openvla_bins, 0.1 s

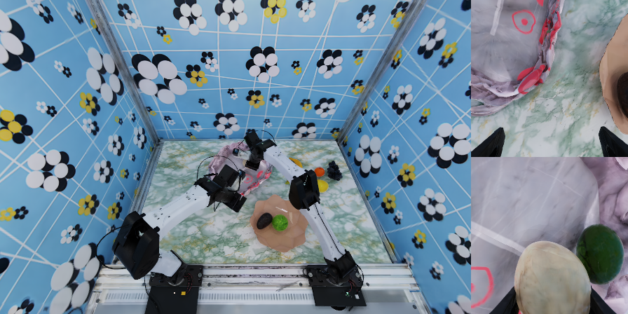R 87 28 1056, -12 26 96, 31 -91 29, 59. L -9 175 832, 31 30 90, 79 45 -42, 93. Camera 888, -1 -64 -77

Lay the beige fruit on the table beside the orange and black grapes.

137 128 127 124 130 127 49 129 120 136 132 131 131 255
